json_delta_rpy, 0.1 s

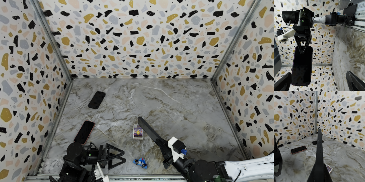R 110 -40 290, 76 65 1, 65 -76 5, 9. L 70 116 219, 0 -100 0, 0 0 -100, 91. Camera -138 62 889, 65 -1 -76, 0 -100 1

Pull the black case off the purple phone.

{"right": {"position": {"x": 0.1, "y": 0.3, "z": -6.1}, "rotation": {"roll": 0.1, "pitch": 0.2, "yaw": 3.9}, "grip": 0.00}, "left": {"grip": 1.00}}
